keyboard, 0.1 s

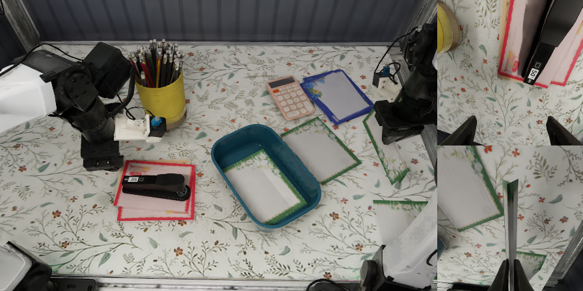R 346 584 425, 0 100 1, 99 0 13, 5. L -220 566 392, -1 98 20, 12 20 -97, 75. Camera 704, -1 82 58, 100 2 0

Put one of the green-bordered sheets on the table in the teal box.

R> a14 r3 s2 q1 x5 L> a11 r2 w1 k1 q2 l2 z5
